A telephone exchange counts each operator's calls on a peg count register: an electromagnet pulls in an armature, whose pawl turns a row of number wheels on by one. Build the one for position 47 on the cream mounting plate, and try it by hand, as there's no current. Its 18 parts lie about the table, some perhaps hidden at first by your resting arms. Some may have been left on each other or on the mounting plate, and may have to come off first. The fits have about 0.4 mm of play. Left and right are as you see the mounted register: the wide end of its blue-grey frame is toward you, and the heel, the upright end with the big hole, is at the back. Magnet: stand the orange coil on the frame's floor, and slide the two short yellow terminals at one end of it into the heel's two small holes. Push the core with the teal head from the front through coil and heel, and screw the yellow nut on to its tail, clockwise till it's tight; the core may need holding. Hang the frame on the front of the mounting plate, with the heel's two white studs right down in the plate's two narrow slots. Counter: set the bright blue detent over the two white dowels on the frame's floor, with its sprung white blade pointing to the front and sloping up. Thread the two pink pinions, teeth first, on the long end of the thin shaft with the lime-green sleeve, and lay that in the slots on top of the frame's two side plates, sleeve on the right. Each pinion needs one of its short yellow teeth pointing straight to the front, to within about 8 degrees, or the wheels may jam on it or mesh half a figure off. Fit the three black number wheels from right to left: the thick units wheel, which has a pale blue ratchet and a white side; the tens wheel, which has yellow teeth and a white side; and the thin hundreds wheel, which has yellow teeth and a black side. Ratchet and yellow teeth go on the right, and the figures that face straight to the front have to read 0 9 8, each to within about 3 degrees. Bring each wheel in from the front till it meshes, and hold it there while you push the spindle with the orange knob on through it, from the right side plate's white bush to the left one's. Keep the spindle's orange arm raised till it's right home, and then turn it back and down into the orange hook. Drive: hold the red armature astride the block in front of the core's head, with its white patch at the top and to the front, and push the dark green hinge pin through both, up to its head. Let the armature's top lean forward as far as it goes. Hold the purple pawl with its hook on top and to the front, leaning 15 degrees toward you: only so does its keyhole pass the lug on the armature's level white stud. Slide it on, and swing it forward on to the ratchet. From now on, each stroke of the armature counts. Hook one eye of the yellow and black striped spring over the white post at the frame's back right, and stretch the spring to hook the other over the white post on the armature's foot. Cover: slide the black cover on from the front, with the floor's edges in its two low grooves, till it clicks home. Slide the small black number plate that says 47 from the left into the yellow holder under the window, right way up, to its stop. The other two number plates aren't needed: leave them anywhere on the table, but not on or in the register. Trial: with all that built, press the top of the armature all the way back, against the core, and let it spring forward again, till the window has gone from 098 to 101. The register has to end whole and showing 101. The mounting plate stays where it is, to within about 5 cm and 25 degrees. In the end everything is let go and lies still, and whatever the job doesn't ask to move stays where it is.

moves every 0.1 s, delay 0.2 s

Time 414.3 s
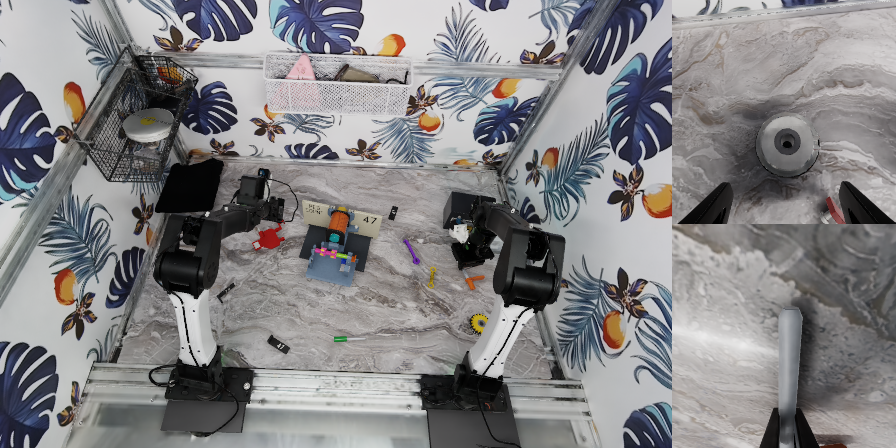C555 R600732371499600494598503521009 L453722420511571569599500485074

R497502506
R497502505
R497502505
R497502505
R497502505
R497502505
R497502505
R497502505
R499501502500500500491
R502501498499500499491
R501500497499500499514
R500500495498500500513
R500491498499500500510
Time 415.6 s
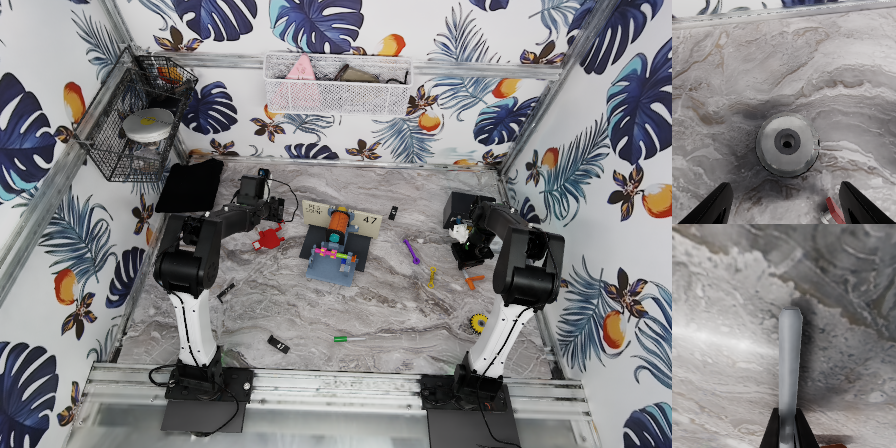C555 R601732371499600494598503520011 L453722420511571569599500485074

R501480499500499500500
R503474500508499502500
R505469500516498503500
R507470493522498504509
R510471491526499504509
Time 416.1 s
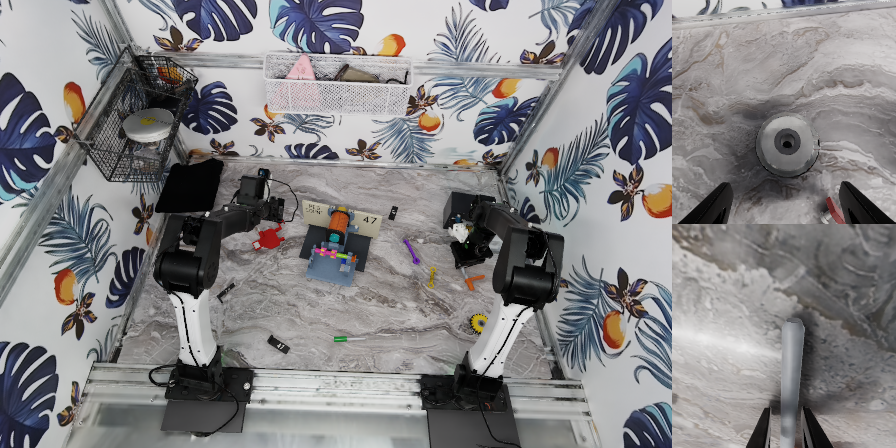C555 R599732372496600498598505521021 L453722420511571569599500485074

R511475491527499504505
R510479491527498504500
R509480491527498504500
R509480490527498504500
R508480490527498503500
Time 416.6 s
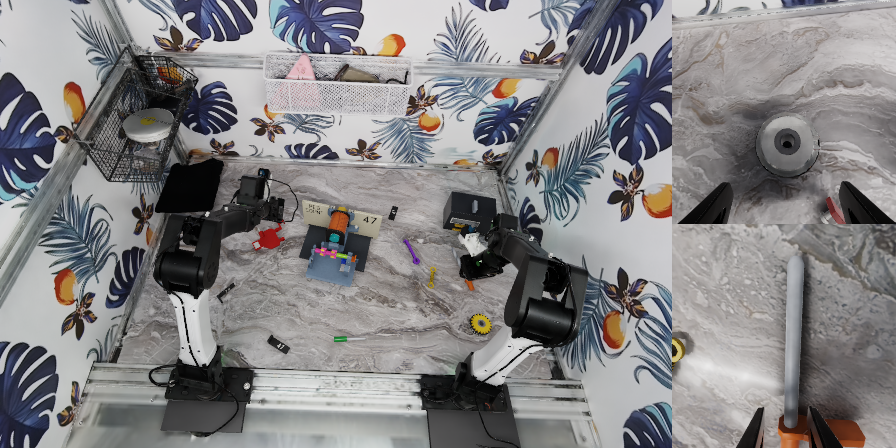C555 R601728363488596523598507521029 L453722420511571569599500485074

R508481489526497503500
R507482488525497503500
R507483490523497502500
R505484493520497501500
R504485495517498500500
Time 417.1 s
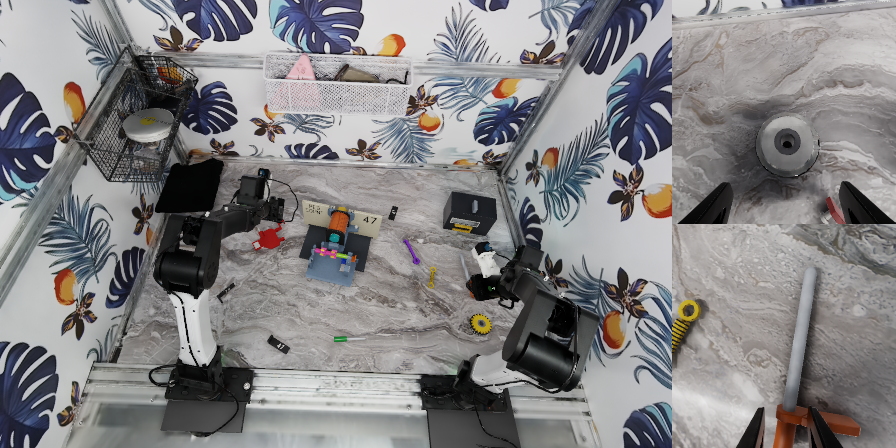C555 R604727355482586548597508521029 L453722420511571569599500485074

R504485497515498499500
R504486497513499499500
R505487496511499499500
R505488495510499499500
R504488495509499498500
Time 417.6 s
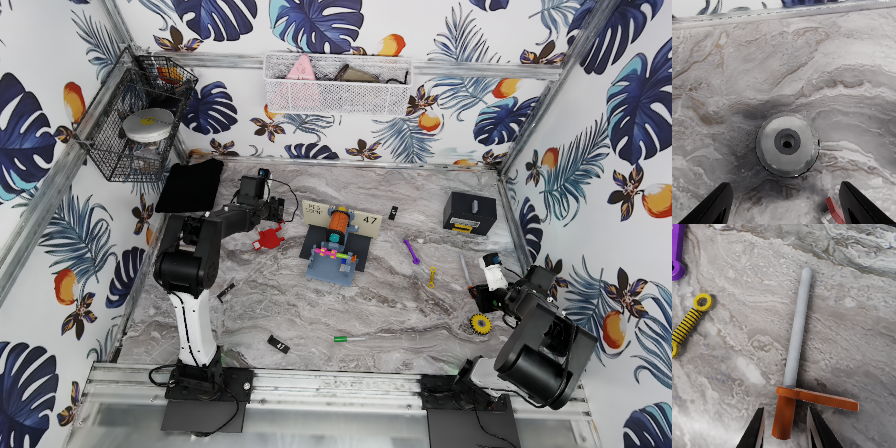C555 R604726351480578559597509522029 L453722420511571569599500485074

R503489497507500498500
R502490498505500497500
R503491499504500497500
R503491499503500497500
R504491499503500497500
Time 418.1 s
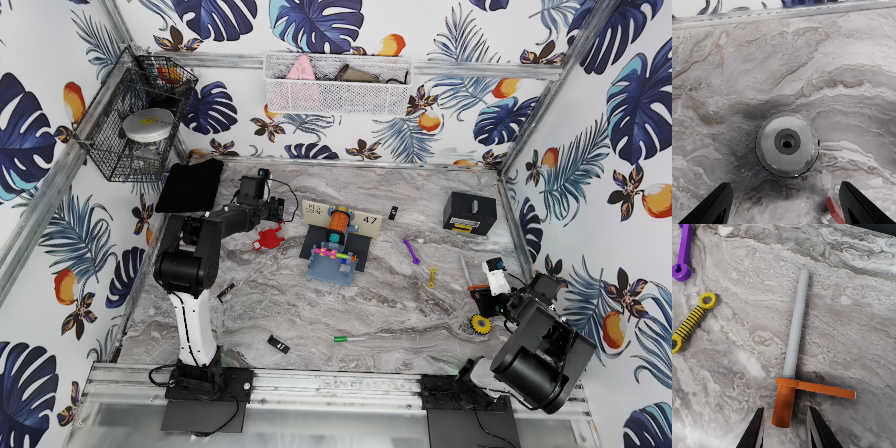C555 R605726350479575563597508522029 L453722420511571569599500485074

R503491499503501498500
R503491500503501498500
R502493499
R500497499
R499500498
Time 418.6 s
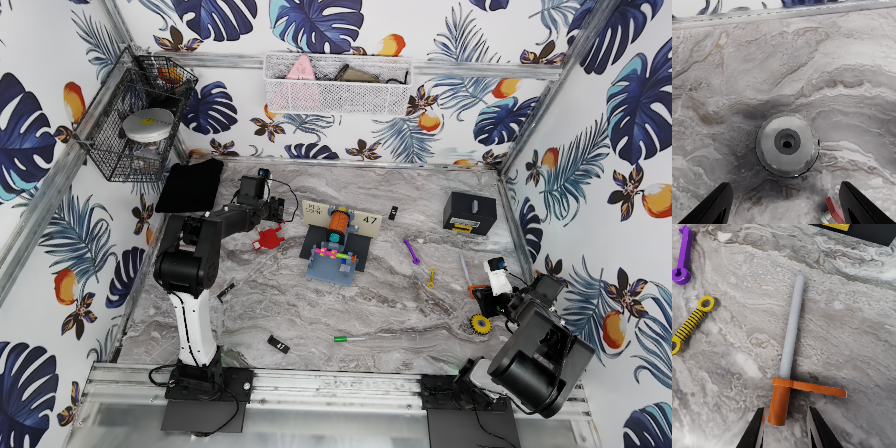C555 R606724350481574565597505522029 L453722420511571569599500485074

R499501498
hold
hold
hold
hold
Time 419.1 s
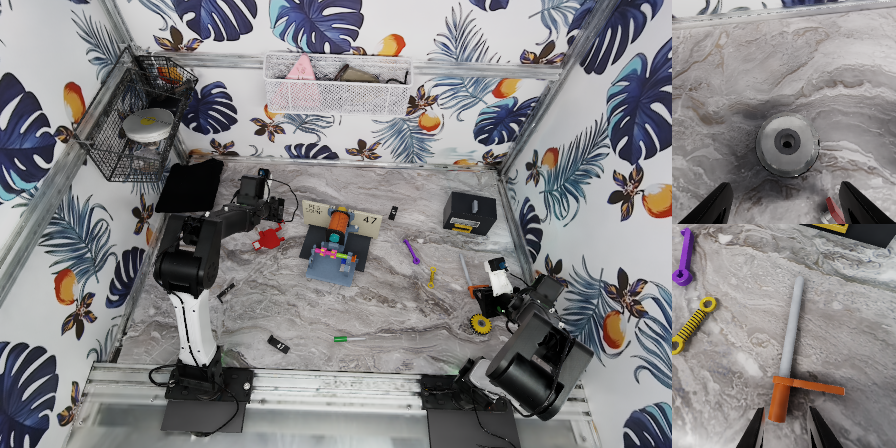C555 R606724350481574565597506522029 L453722420511571569599500485074

R499499494499504506500
R498498488498507512500
R497499489497507512500
R496499489497507513500
R496499489497507513500
R499498489498507512500
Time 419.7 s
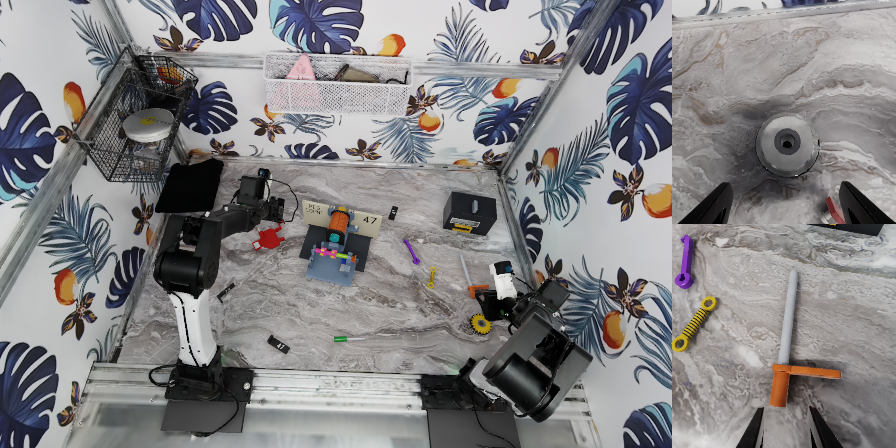C555 R606723347479573565598514516029 L453722420511571569599500485074

R499498491498507511500
R499498492498507510500
R499498492498507510500
R500498493498506509500
R499498496499504507500
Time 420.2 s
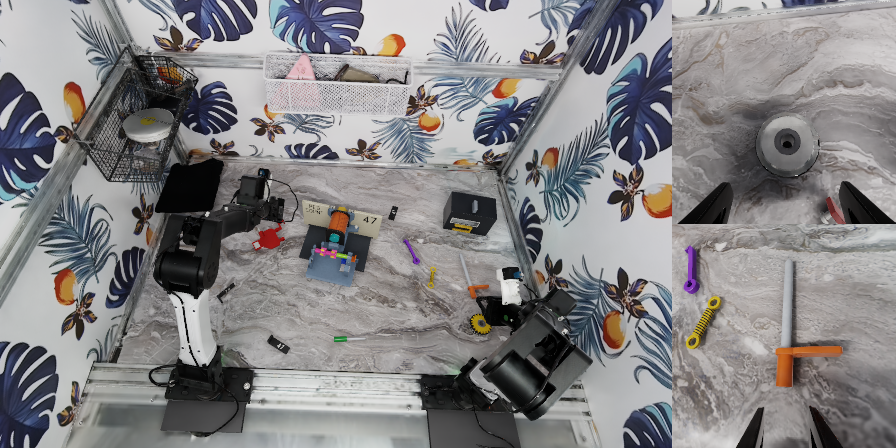C555 R607723343476572566596526507029 L453722420511571569599500485074

R499499499499502504500
R500499501500501503500
hold
hold
hold
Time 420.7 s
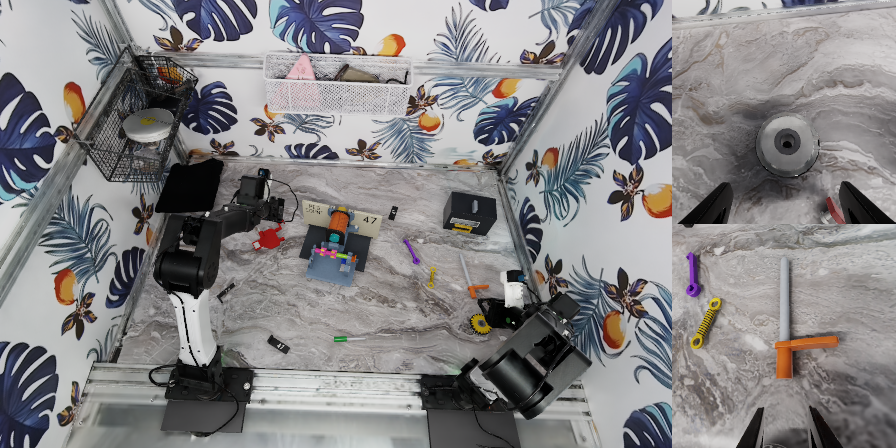C555 R607722341476571566596529504029 L453722420511571569599500485074

hold
R502502507499502499500 L503507511500501499500
R504504512499503496500 L505513520
R504504512500503495500 L505512519501501498500
R503508511499503493500 L504513515
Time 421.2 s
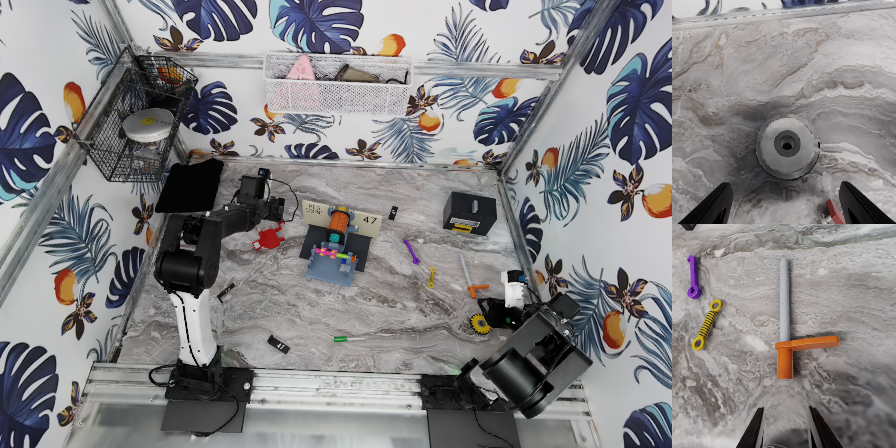C555 R606722343475570567595530503029 L454723423511571569599500485074

R500511510498503493500 L503509514
R499512510498502493500 L503507517
R500511511499502493500 L503508516
R503511509499502494500 L502505511
R502511508499502495500 L501502507
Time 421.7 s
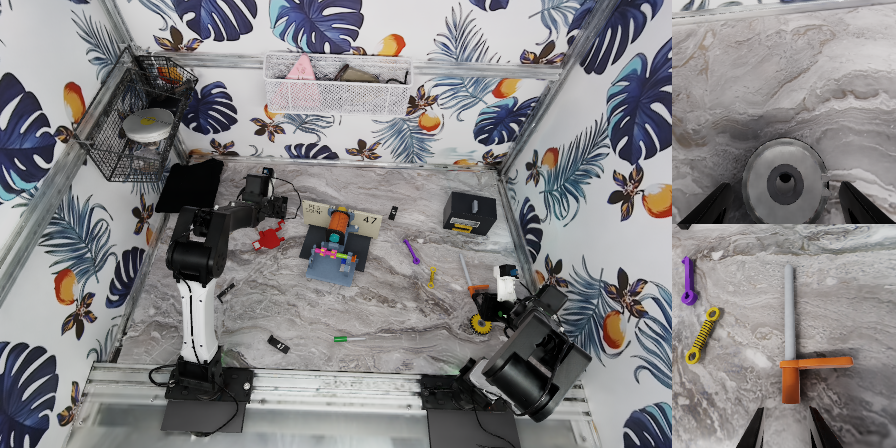C555 R604725347478571567596526504029 L455729428512572569599499484074

R503510507499502495500 L501498505
R503510506499501495500 L501498504
R503510506499501496500 L501498504
R504510505499502496500 L501498504
R502510505499502496500 L500499503
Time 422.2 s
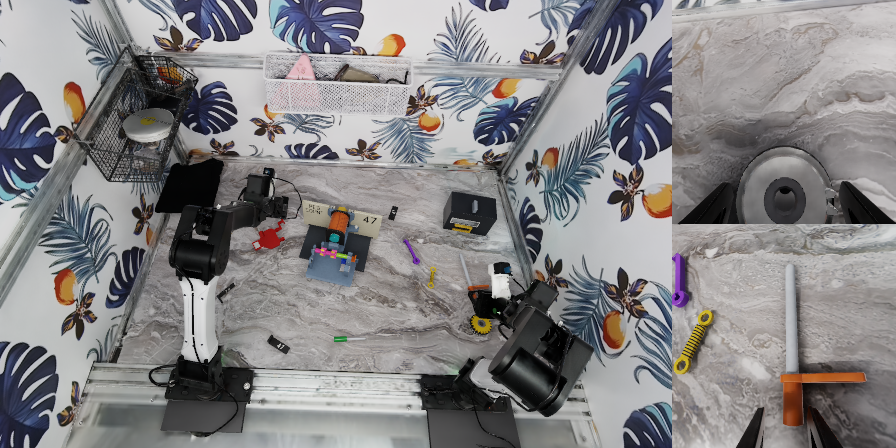C555 R604728349479572566597525504029 L455730428512572569599499484074

R502509504499501497500 L500499502
R502507503499501497500
R503506502499501497500
R503503502499501496500
R503504501499501496500
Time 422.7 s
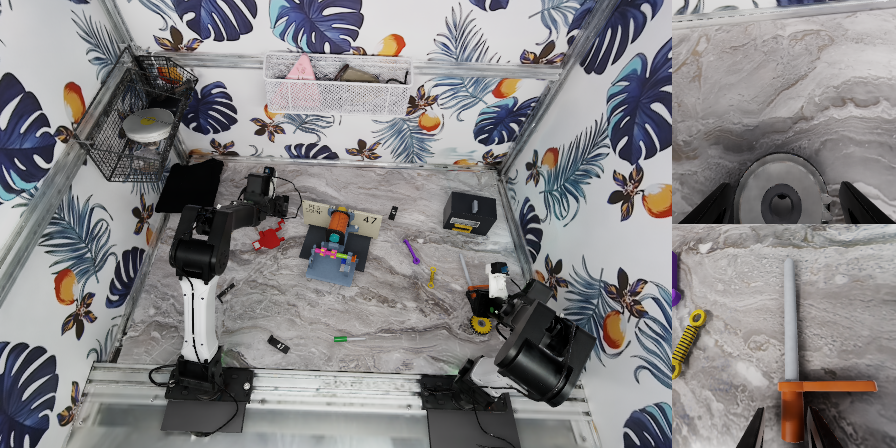C555 R603730350479572566597525504029 L456729429513571570599498483074

R503504501499501496500
R503503501499501496500
R503503500499501497500
R502503499
R501502499
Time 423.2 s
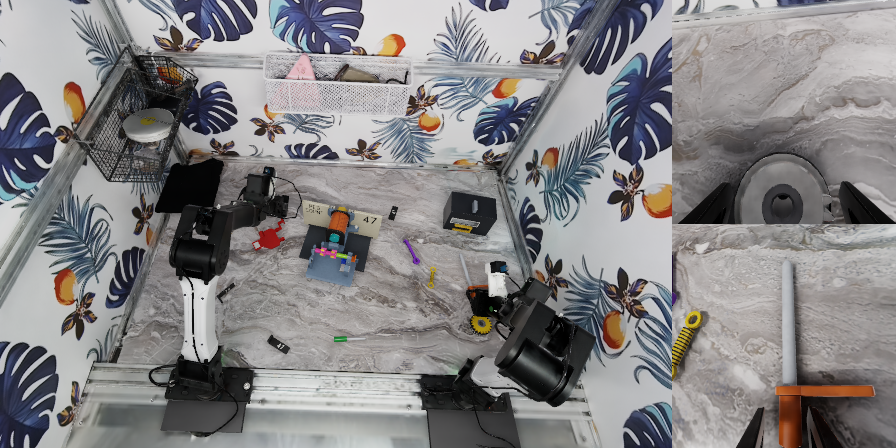C555 R603730351481573566597523503029 L455729429513571570599498483074

hold
hold
R499500500500500501470 L499501500499500500468
R499500500500500501470 L500501500499500500468
R499500500500500501486 L500501500499500501484
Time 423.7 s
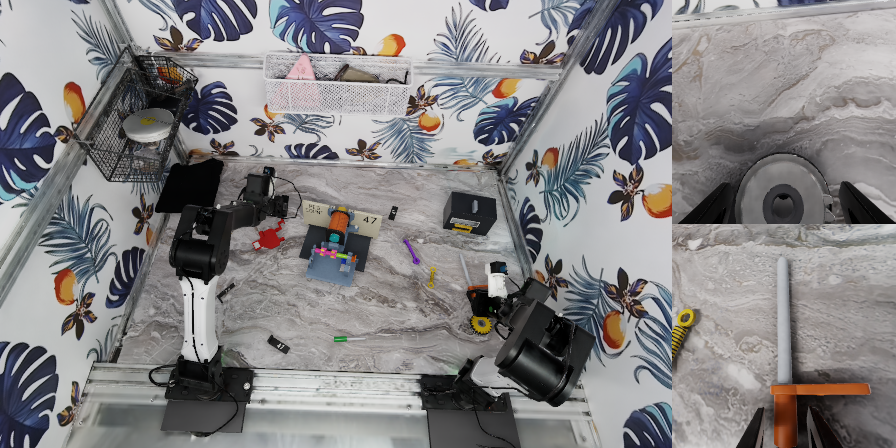C555 R604731351482573566598522502014 L455729429513571570599498484059

R499500500500500501486 L500501499499500501487
R499500500500500501486 L500501499499500501487
L500501499499500501487
hold
hold
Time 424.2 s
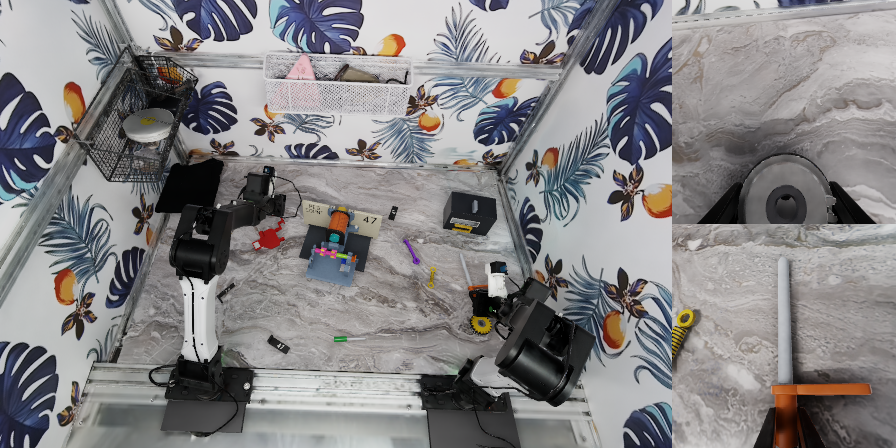C555 R604731351482573566598522502014 L455729430513571569599498484057

hold
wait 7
R497492496499499501490 L501489492498500497490
R494484493497497502490 L502477484495499494490
R489477496500493499490 L503473470493497489490
R487473500505488495490 L503470459493496485490
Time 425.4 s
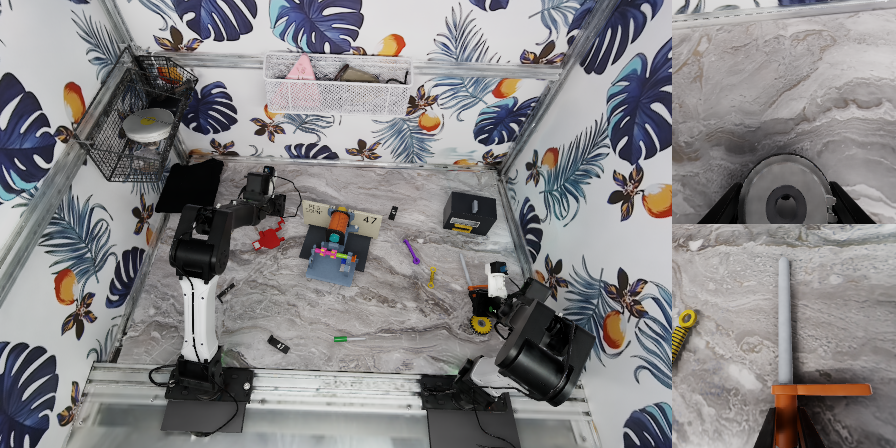C555 R603730350480574564597524502014 L455729429513572568599498484057

R487475504508486493490 L503470461496496484490
R486479505509485492490 L502473461496495483490
R485481506510484492490 L500476461496495483490
R486482507511485492490 L500480460495495484490
R485483506511485492490 L500478459495495484490
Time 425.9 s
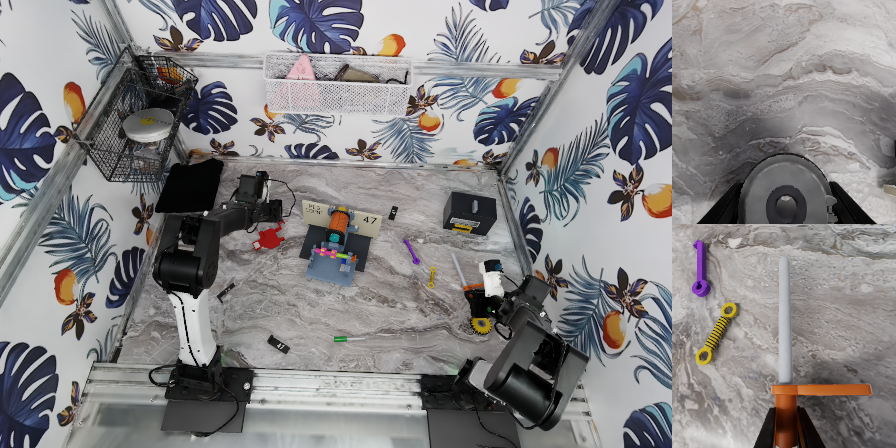C555 R597724349475573563597519516014 L455723413521577560598482490057

R483485505511484492490 L502477459495495483490
R483487503510485493490 L502479460496495484490
R482489501509485493490 L502480458495495483490
R481489501509484493490 L502481456495495483490
R481489501509485493490 L502483458494496484490
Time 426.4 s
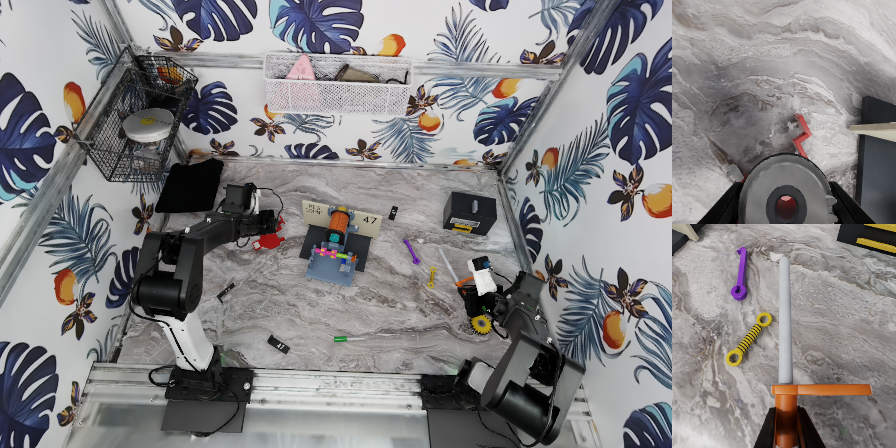C555 R591721350470570565594510533014 L455718397530579554594466499057

R481489501509485493490 L503482457494496483490
R481489500509484493490 L504483456494495482490
R482489500509485494490 L503485457494495483490
R480489500510484493490 L506485456493495482490
R478488500511483493490 L509484456493494481490
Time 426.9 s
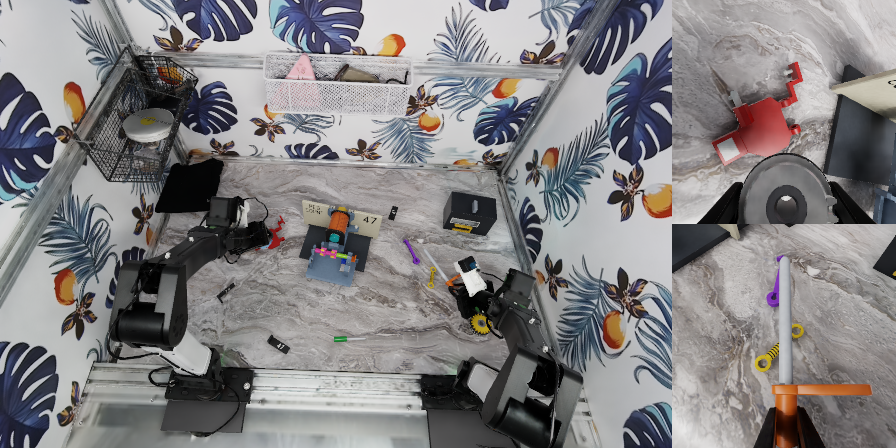C555 R584719350463568563587501549014 L454714381539578549587451509057

R482489501509486494490 L509488464494495484490
R482489501509485494490 L514488466493495483490
R480488501510483493490 L518489467493494481490
R476486501512480492490 L524490466491493478490
R475483502513479491490 L529488467491492477490
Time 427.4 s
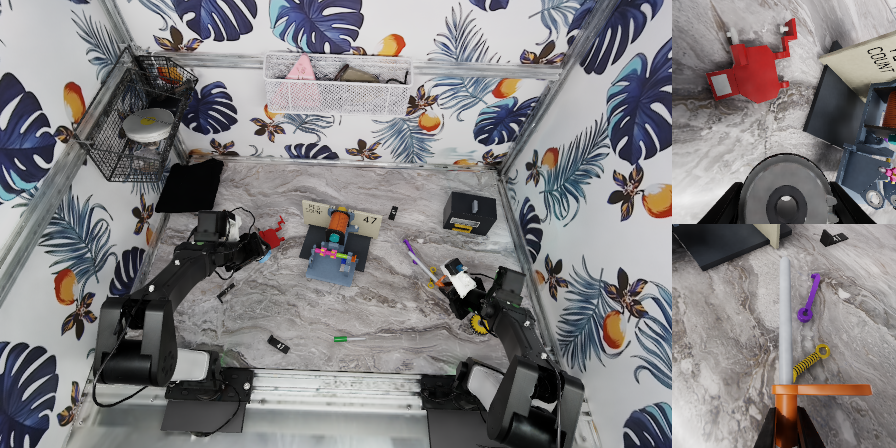C555 R576717349456567560576492564014 L456710368549574546576438520057

R474482503513479491490 L535488474491492476490
R475481504514480491490 L538489477492492475490
R477479506515480491490 L540489482492492475490
R478479507515481491490 L542487485493491475490
R478479508515481491490 L543485488494491474490
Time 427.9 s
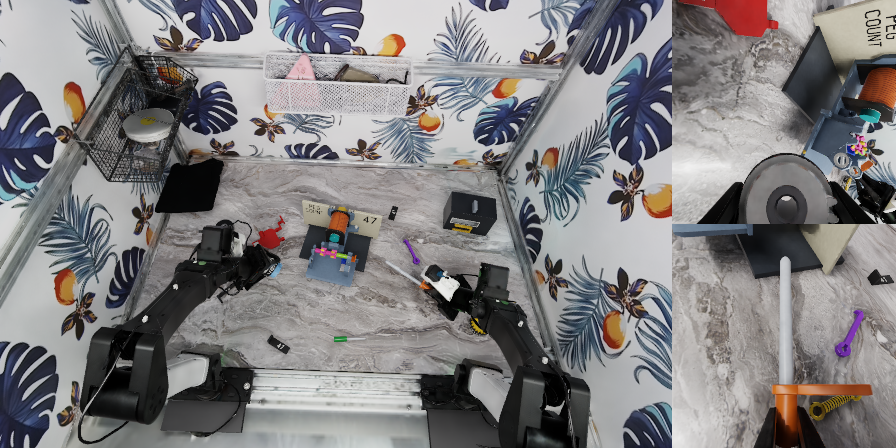C555 R565716347446566553555480581014 L467709357561568542557426537057

R478480508515482490490 L543484489495491474490
R477481509514483491490 L542483490495491474490
R475482510513485491490 L541481491495491474490
R476485511510490494490 L538481492496491476490
R477486513509495496490 L535482493497491477490
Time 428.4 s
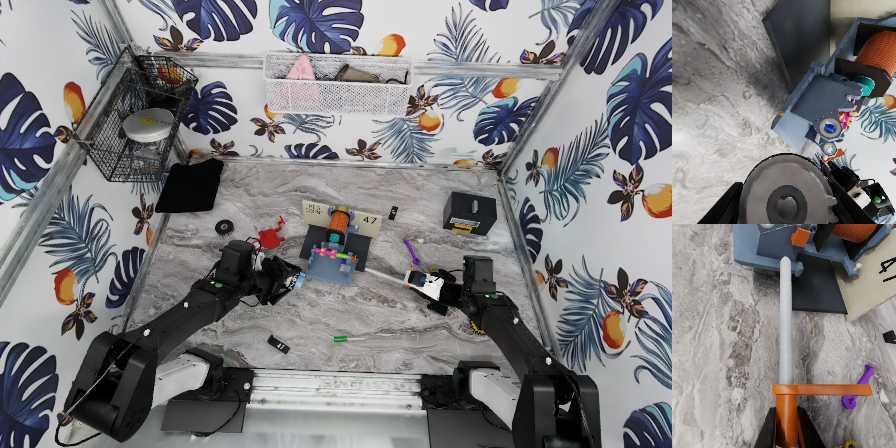C555 R554712347439565545531467589014 L484708349574556538534421551057

R488488514508499497490 L523482498500492483490
R495487515507502499490 L519486500500494486490
R501486515507503499490 L518489501500495488490
R501486514507502500490 L514493499501497491490
R500486513506501500490 L514495499501498493490
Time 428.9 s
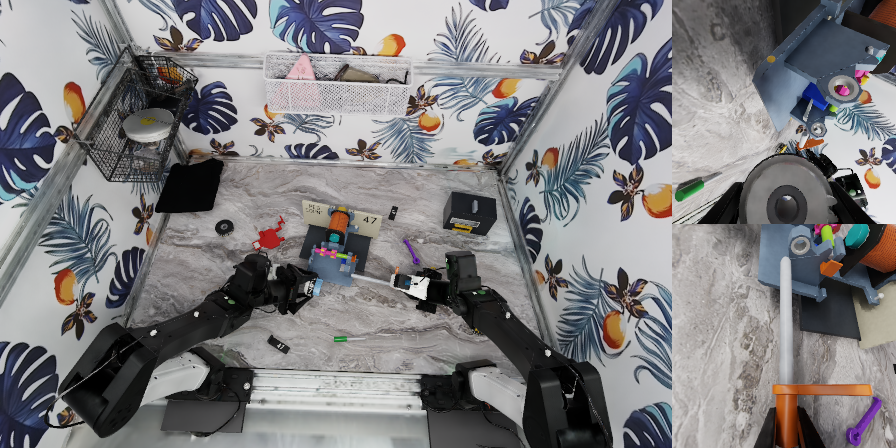C555 R548712347438567542523464591014 L494706345580546539517421559057

R500486513506501500490 L512494503503498494490
R500488511506501500490 L512494504503498494490
R500493507504501500490 L511493505504499495490
R501498502 L510490506505499495490
L510490506505499495490
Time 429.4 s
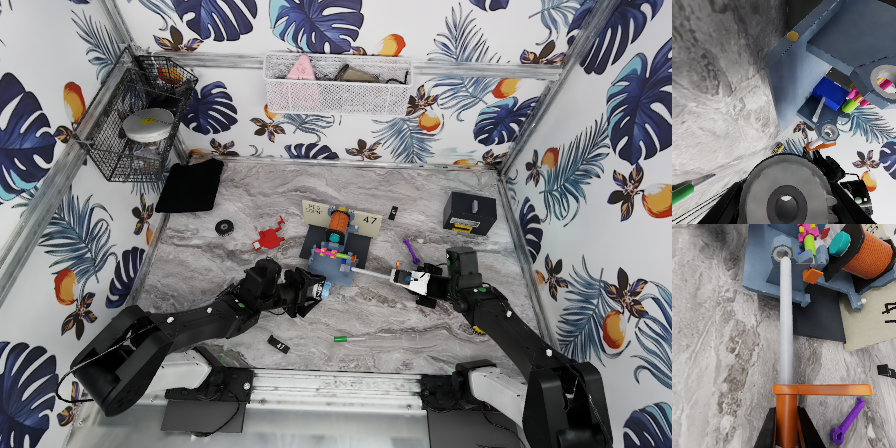C555 R548709350439564546524460588014 L498710344580546538515423562057

L511489507505500495490
L512487507505500495490
L510485507505500495490
L508483506505500495490
L506484505505500495490
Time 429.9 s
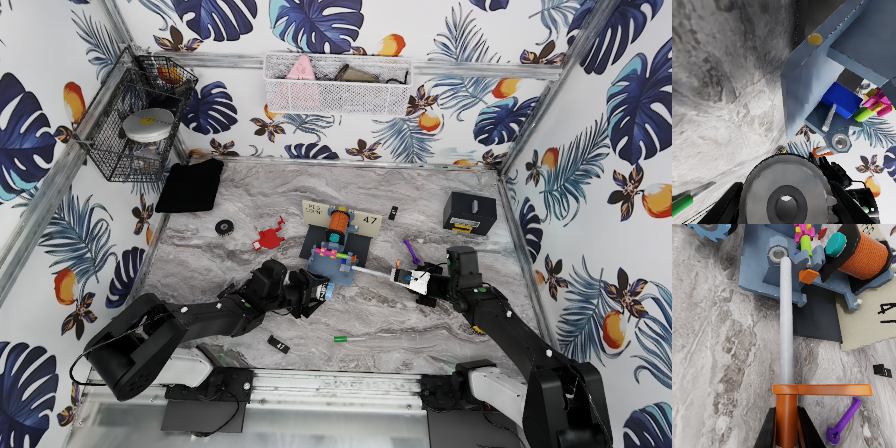C555 R548708350439564546524459588014 L501712345580548537516424562057

L505485503505500495490
L505486503505500495490
L505486503505500495490
L505486503504500496490
L504487502504500496490
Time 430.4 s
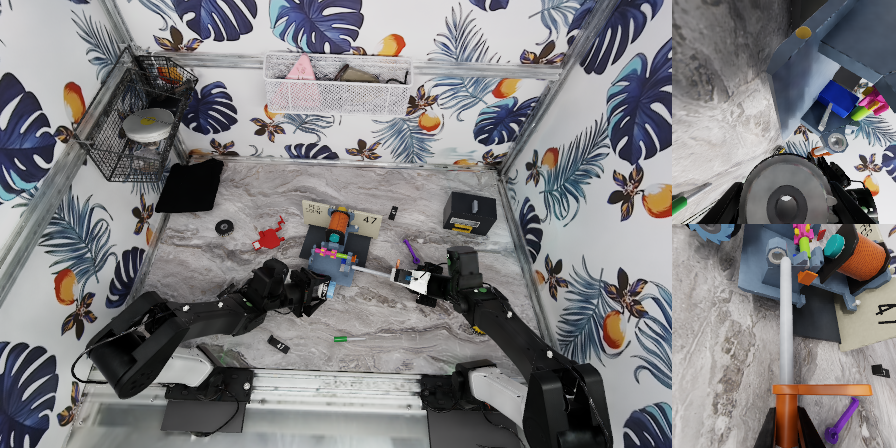C555 R548708350439564547524459588014 L501711345580547538516423562057

L503488502504500496490
L503489502503500496490
L502491501503500497490
L500495500
hold
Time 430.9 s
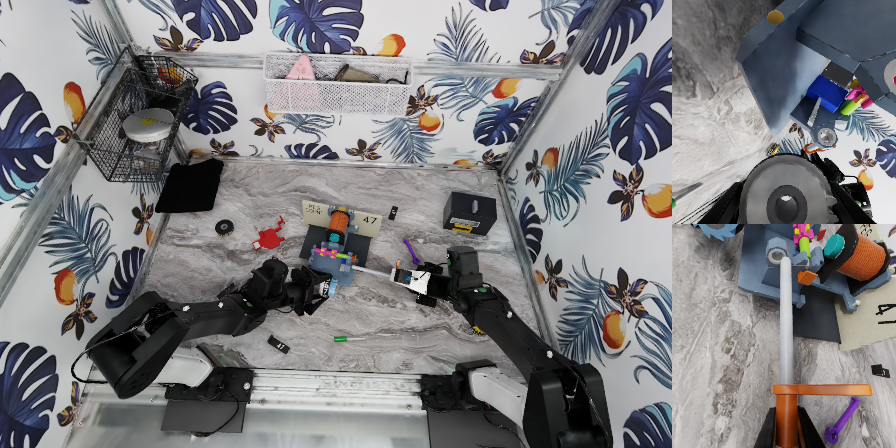C555 R548708350439564547524459588014 L502709346582542539513421559057

L499502499
L499504499
L499504499
L499504499
L499504499
L498504499
L499504499
L499503499
L499502499
L499502499
R499500499498500499490 L501502503
R499500498497500499490 L503501507498501501490
R499500498496500499490 L504500510
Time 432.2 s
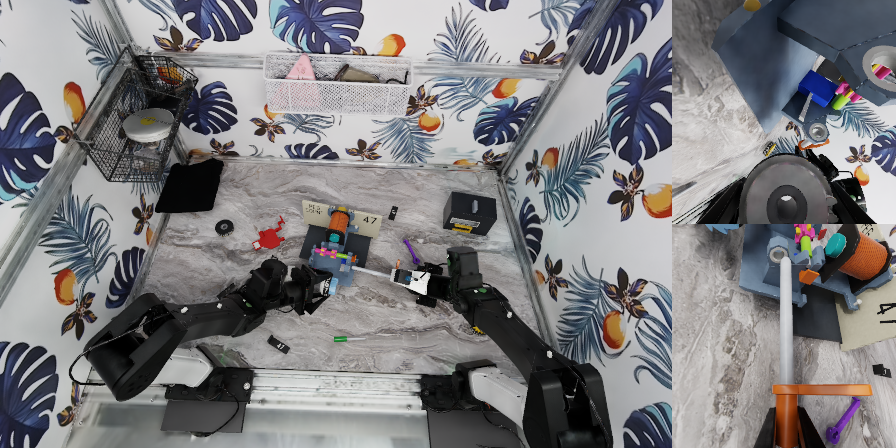C555 R548708350439564546524459588014 L502708346582541540512420559057

R499499499496500499490 L506495512
R498497501497499499490 L505492513
R497496502 L505493512
R497495502498499499490 L505493512
R497496502 L505493513
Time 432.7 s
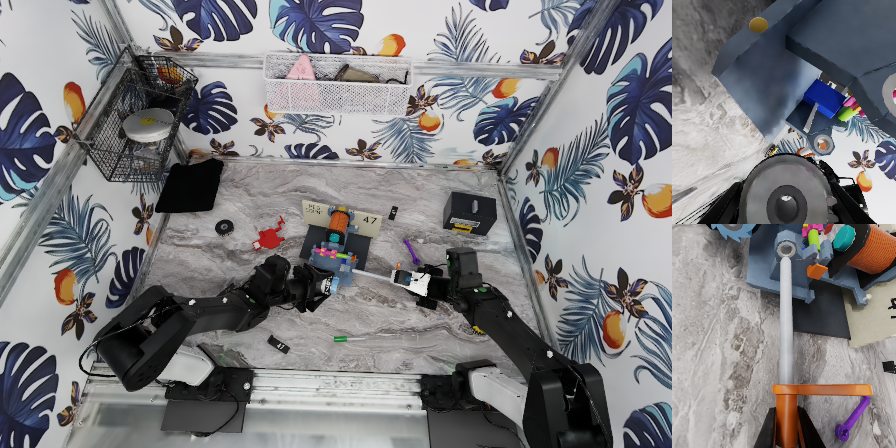C555 R548709349439566544524463590014 L503710348581544538513422561057

R497495503 L504493510
R498496504 L503493508
R498496504 L503493505
R498496504 L503493505
R498496504 L502493506
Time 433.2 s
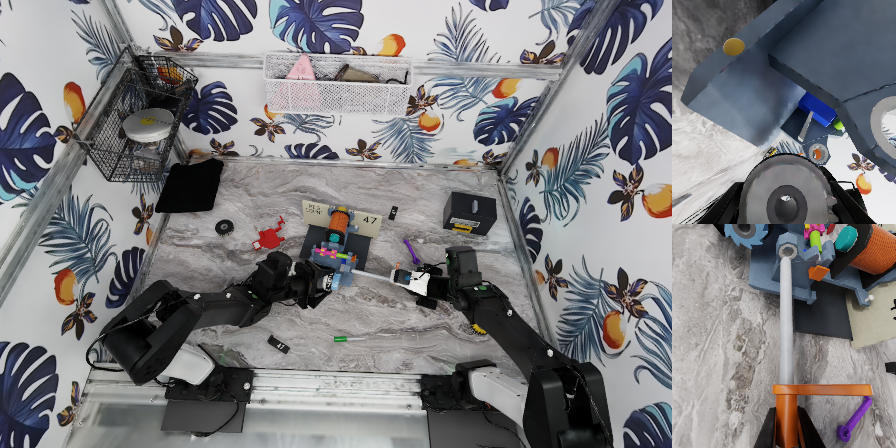C555 R548709348439567542524464590014 L504710350581544538513422561057

R498496503 L502493506
R499499502 L502494504
L501498502
hold
hold
